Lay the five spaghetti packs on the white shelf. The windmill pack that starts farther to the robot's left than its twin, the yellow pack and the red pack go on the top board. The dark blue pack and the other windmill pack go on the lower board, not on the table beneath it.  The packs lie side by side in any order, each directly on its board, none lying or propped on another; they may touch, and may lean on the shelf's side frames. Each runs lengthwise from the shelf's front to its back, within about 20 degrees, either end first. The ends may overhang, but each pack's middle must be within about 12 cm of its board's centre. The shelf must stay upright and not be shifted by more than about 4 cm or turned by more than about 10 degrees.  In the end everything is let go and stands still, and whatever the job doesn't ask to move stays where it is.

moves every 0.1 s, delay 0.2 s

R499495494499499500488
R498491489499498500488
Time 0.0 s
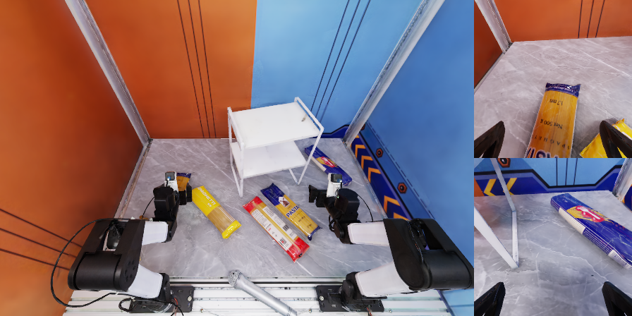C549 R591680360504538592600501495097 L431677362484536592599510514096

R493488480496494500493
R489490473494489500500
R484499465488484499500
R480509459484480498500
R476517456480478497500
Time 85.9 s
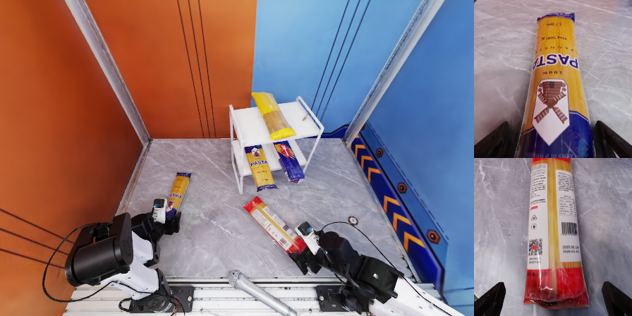C549 R554684302458572555578498563097 L425697340507550586600501491087

R496502498 L503501500
R497502498 L503501500
L503501500
L502501499
L502501499
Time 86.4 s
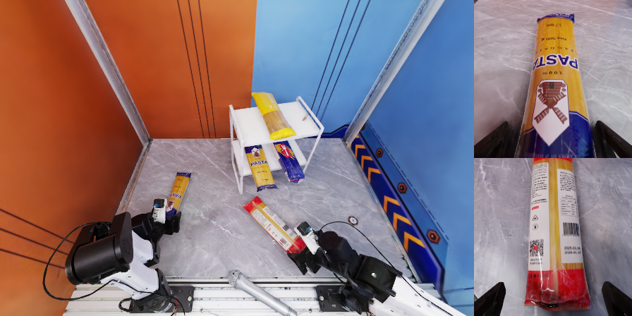C549 R554685302458573554578498563097 L425697340507550586600501491087

L502501499
L501501499
hold
hold
hold
L501501499500501500460
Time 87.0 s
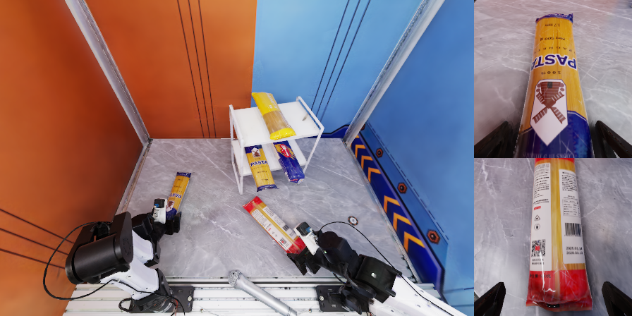C549 R553685302457573554577499564097 L425697340508550586600500491087

L500501499500500500460
L500502500500500501460
L500501500500500501460
L499501500500500501460
L500501499499500501460
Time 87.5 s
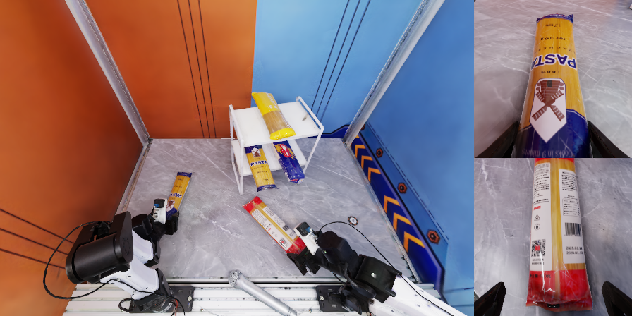C549 R553685302457573554577499563097 L426697340509550586600499490065

L500501499
L500501500
L499501499
L500501499
L500501500
L499493504503501502490
L498485508507502503490
L497472515513503505490
L496459521519503506490
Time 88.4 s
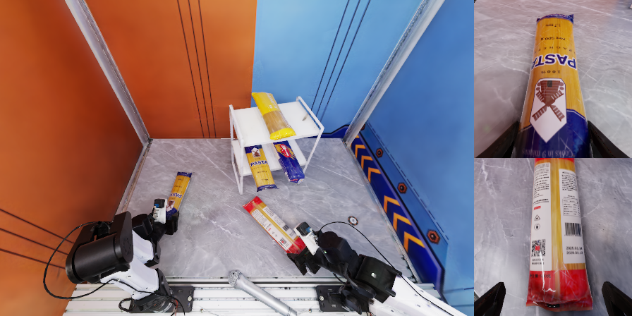C549 R553685302457573554577499563097 L426697340508550586600500490065

L497448521521503506490
L498436521523503506490
L505418523526502505490
L504424523526501505490
L508419522526500503490
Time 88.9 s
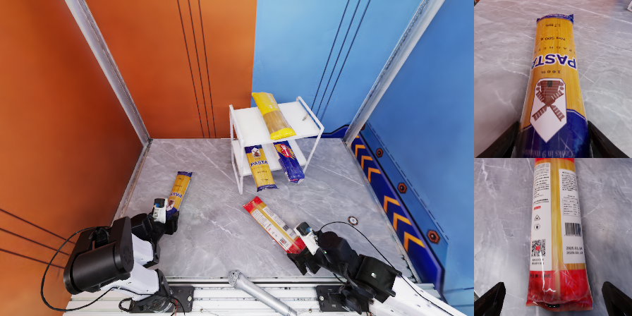C549 R553685302457573554577499563097 L426693340509548587599502489065

L513419520524497500490
L508428519521496499490
L512415522525495498490
L502426523523494498490
L508415521525492496490
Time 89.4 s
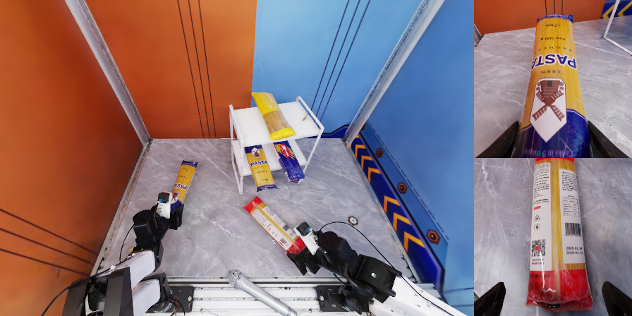C549 R553685302457573554577499563097 L434680342511539591599505486065

L504419521525493497490
L499423521525494497490
L493429521525495498490
L502416520527493496490
L503416520527494496490
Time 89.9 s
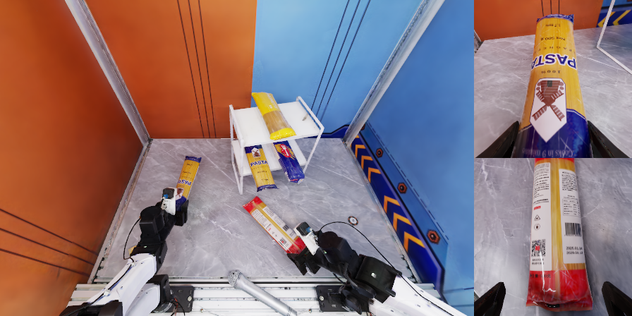C549 R553685302457573554577499563097 L440674342510539592599504488065

L503414521529495496490
L497418522530496496490
L493425520528495496490
L494427519527496496490
L495427519527497496490
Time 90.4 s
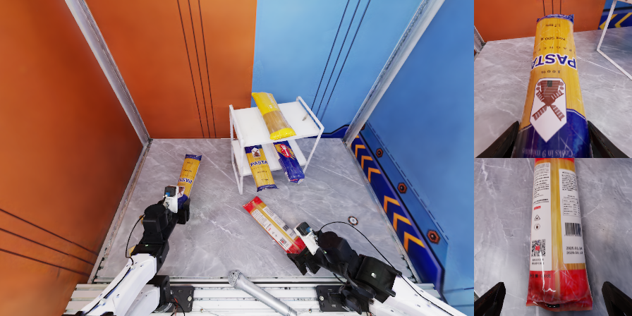C549 R553685302457573554577499563097 L442671343507539592599504491065

L496429518527498497490
L509420513526497496490
L522415508525495494490
L521430505520496495490
L523435501516495494490
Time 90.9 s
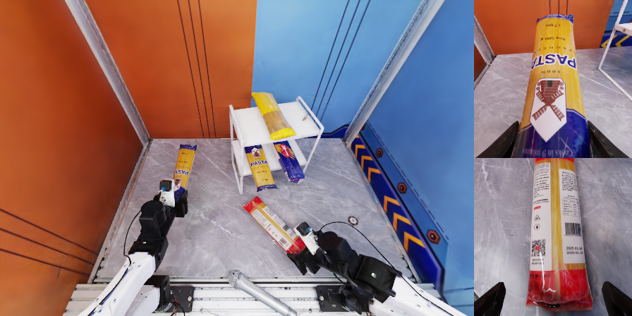C549 R553685302457573554577499563097 L442659346503528596600502496065

L520444499510492493490
L524445496507488493490
L531439493507489492490
L530437493507487493490
L526441494505484494490
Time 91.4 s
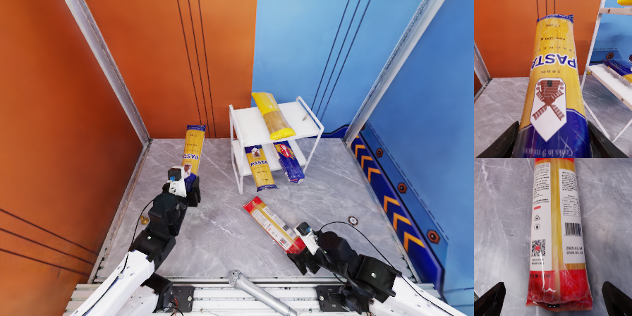C549 R553685302457573554577499563097 L457637345505516599600497495065

L525449493503483496490
L525455492501482498490
L527459491501483501490
L529461490501483502490
L529470492501484503490
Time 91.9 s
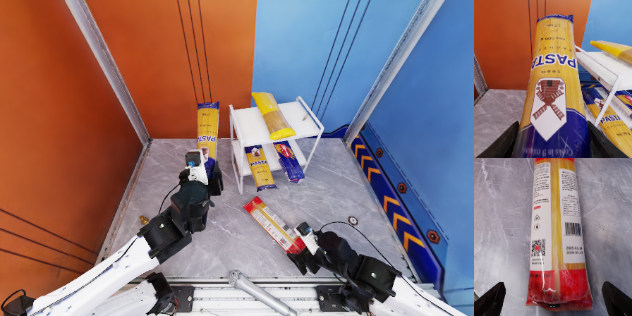C549 R553685302457573554577499563097 L476612341499511599600492502065

L528479493500485504490
L525488495500487506490
L528496496499488507490
L531500497499489508490
L534502497499490508490
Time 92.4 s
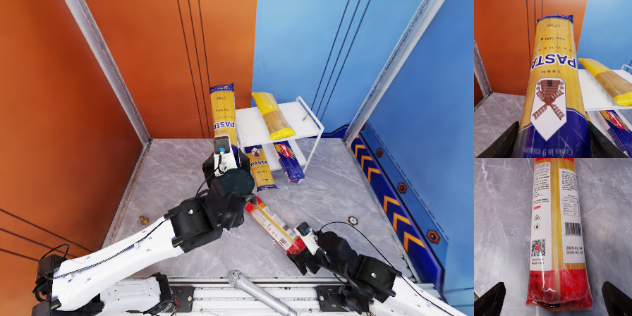C549 R553685302457573554577499563097 L490598338490509599599491511065

L537507498499491509490
L537511498499491509490
L534513499499491509490
L529515501499491510490
L522515503499491510490
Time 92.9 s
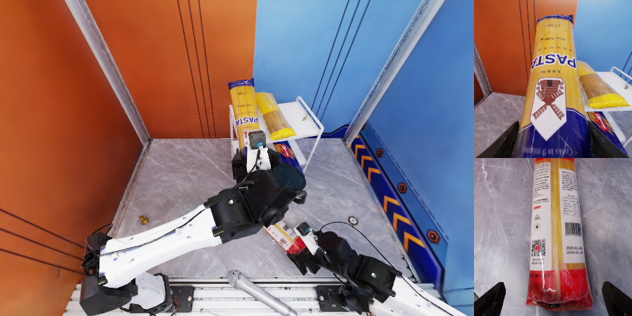C549 R553685302457573554577499563097 L508594337484509598598493516065

L515514504500491510490
L508513502500492510490
L503512504501492509490
L500510506501492509490
L500509507501492508490
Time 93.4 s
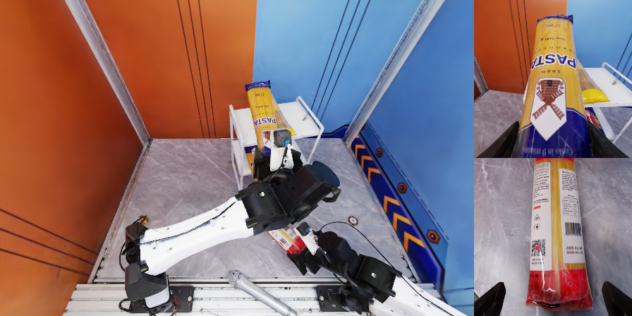C549 R553685302457573554577499563097 L519596339483511598598495517065

L500509507501493508490
L497509509501493508490
L495510510501493509490
L496510512501493508490
L498511510500494508490
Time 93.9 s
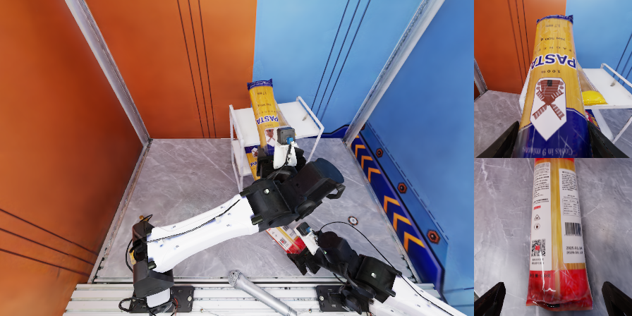C549 R553685302457573554577499563097 L521595340482511598598495518065

L500512507500495508490
L501513505499495508490
L501513504500496508490
L501513503500496508490
L500514503500496508490
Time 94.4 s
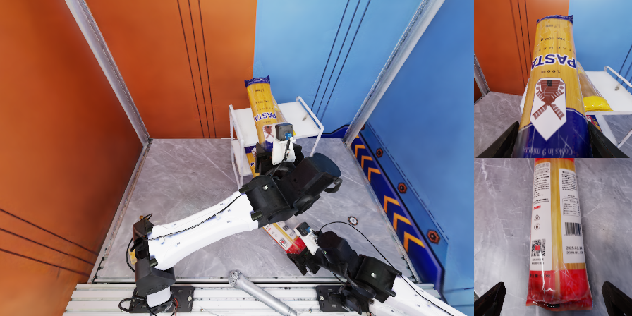C549 R553685302457573554577499563097 L520594342481510598598495520065

L499513503499495507490
L498511502500496506490
L497507501500496504490
L495501499
L495496499
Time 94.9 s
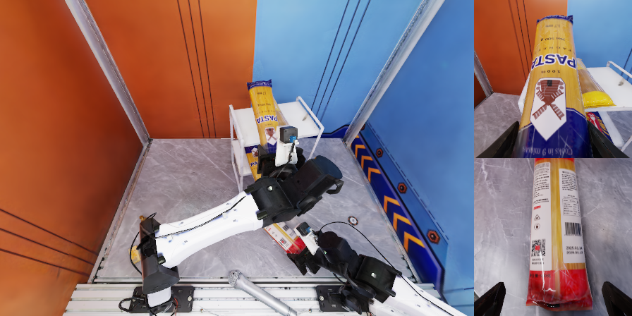C549 R553685302457573554577499563097 L521598343479510597598501521065

L496496499
L498497499
L499497499
L499497500
L500497500
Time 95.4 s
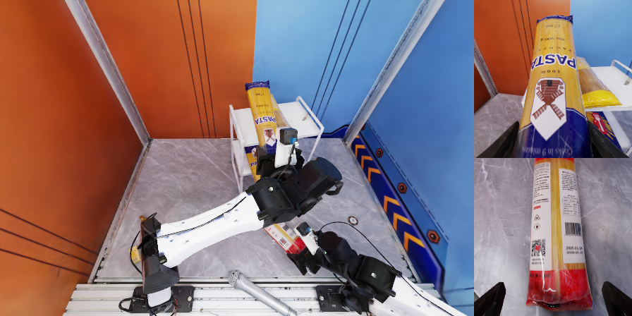C549 R553685302457573554577499563097 L520598343476509597597503524065

L500497500
L500498500
hold
hold
hold
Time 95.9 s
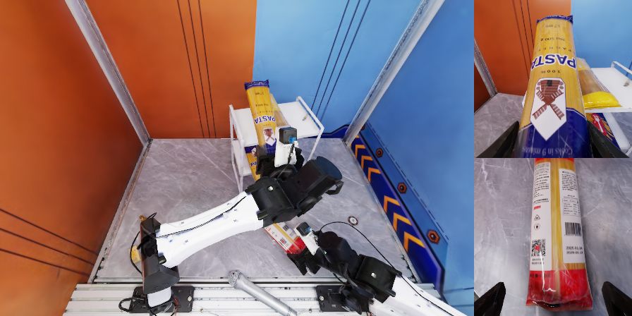C549 R553685302457573554577499563097 L520597343476509597597502524065

L498505510494501499490
L496509520489502497490
L494517529484503496490
L495530531481505498490
L499539527479506500490
L504541521480507501490
L507535513483507501490
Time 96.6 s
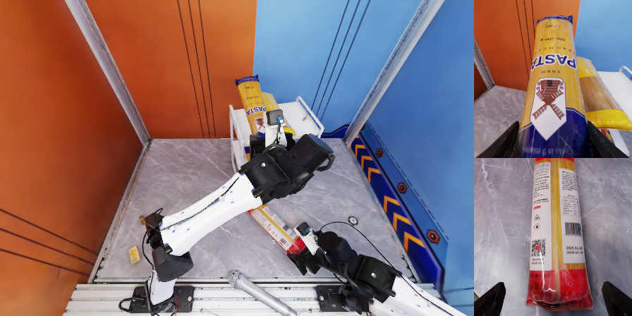C549 R553685302457573554577499563097 L516595352475518595596496526065

L506530508486506501490
L505523507489505500490
L504518507492503499490
L503515507494502498490
L504514505496502499490
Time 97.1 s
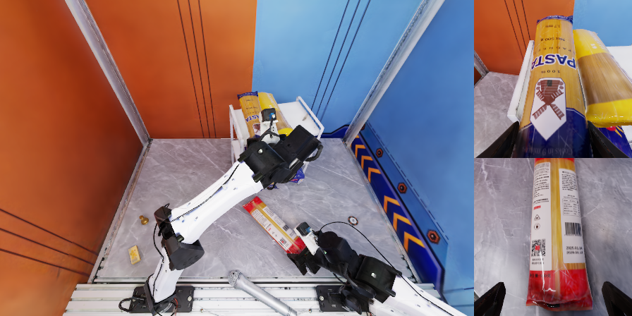C549 R553685302457573554577499563097 L515606358479536591598501522065

L505514504496502499490
L505514503497501499490
L505515504497501499490
L504514503
L504513503
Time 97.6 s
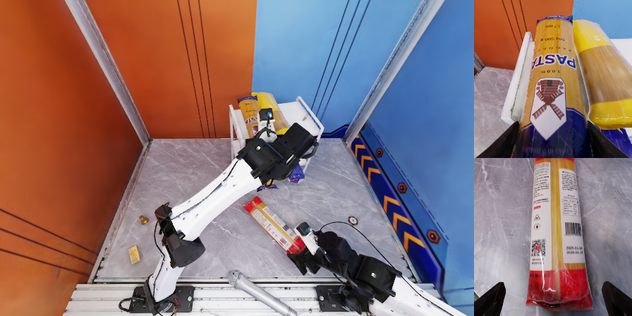C549 R553685302457573554577499563097 L515609360482542589598500520065

L504509502
L504506502
L503505502
L503505502
L503505502
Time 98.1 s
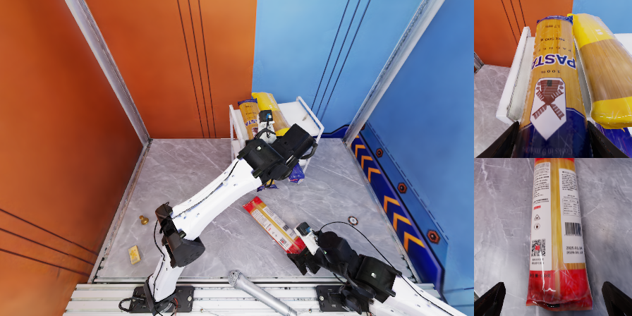C549 R553685302457573554577499563097 L515611360482544588598501520065

L503502502
L502499501
hold
hold
hold
